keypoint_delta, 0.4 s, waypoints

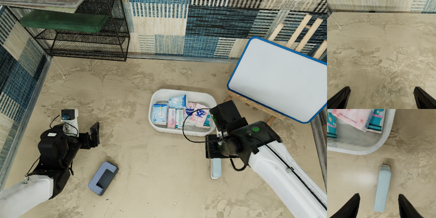R 171 659 171, -1 98 19, 100 1 2, 60. L -292 704 269, 7 51 86, 100 0 -8, 93. Camera 762, -1 91 42, 100 1 0

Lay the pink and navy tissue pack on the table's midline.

R492487553477503437500502530 L500500500
